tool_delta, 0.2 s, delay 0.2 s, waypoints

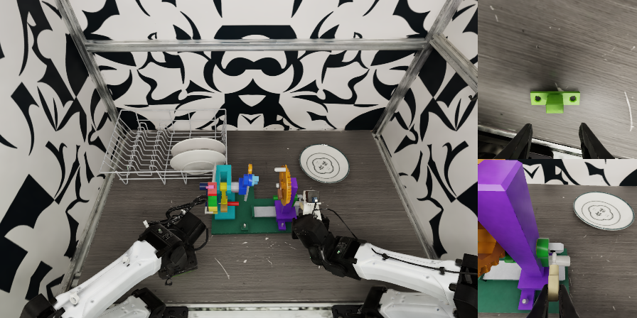R 207 759 402, -3 48 87, 100 -1 3, 9. L -160 820 256, -4 99 13, 95 -1 30, 46. Camera 887, 1 78 63, 100 -1 0

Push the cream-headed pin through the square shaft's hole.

R497498503501499498491 L500500500500501499501
